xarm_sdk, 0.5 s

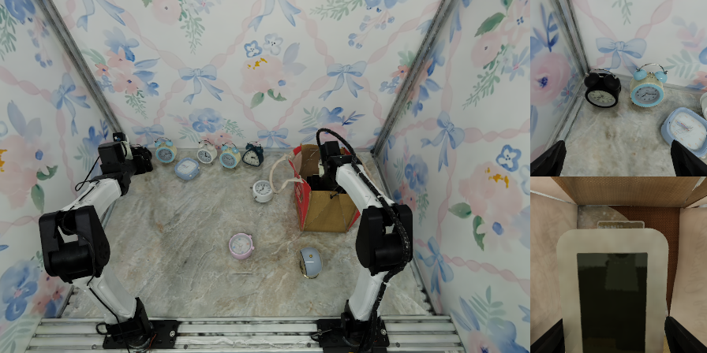R 425 -259 118, 30 1 -95, -1 -100 -2, 84. L 529 426 178, 84 19 -51, 22 -97 1, 91. Camera -115 -43 877, 63 -1 -78, -1 -100 1
right.set_servo_cartesian([424.7, -259.1, 118.4, -178.9, -17.7, -1.0])
right.set_gripper_position(780)
left.set_servo_cartesian([529.1, 425.6, 177.9, 179.0, -59.4, 13.8])
left.set_gripper_position(844)

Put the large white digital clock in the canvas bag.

right.set_servo_cartesian([432.8, -257.9, 181.7, -179.2, -19.1, -0.9])
right.set_gripper_position(783)
left.set_servo_cartesian([529.0, 425.6, 177.9, 179.0, -59.4, 13.8])
left.set_gripper_position(850)
